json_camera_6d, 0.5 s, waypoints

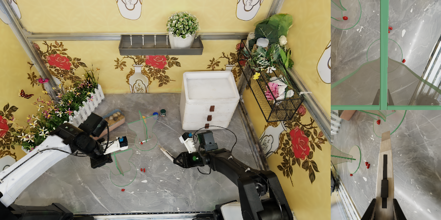R 55 231 866, -72 28 63, 68 9 73, 25. L -224 202 773, 28 54 79, 34 71 -61, 5. Camera 894, 1 -64 -76
{"right": {"position": [0.055, 0.231, 0.866], "rotation": [-0.146, -0.956, 0.255, 0.678, 0.092, 0.730], "gripper": 0.025}, "left": {"position": [-0.224, 0.202, 0.773], "rotation": [0.897, -0.443, -0.011, 0.344, 0.713, -0.611], "gripper": 0.005}}

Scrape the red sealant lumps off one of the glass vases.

{"right": {"position": [0.052, 0.227, 0.856], "rotation": [-0.158, -0.952, 0.264, 0.633, 0.107, 0.766], "gripper": 0.000}, "left": {"position": [-0.223, 0.199, 0.774], "rotation": [0.898, -0.440, -0.024, 0.338, 0.721, -0.606], "gripper": 0.000}}
